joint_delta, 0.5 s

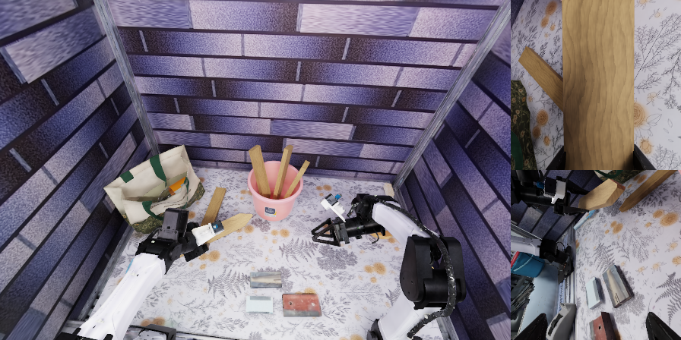R joints -1 99 71 -75 -71 -54, 280 -148 189, -5 95 -31, 66 -20 -72, 77. L joints -10 65 46 -33 12 55, 296 219 143, 56 -30 -77, -80 -43 -41, 48. Camera -115 51 885, 70 -1 -71, -1 -100 1

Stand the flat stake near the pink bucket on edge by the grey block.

R514514537508494521493 L355514501600481597481
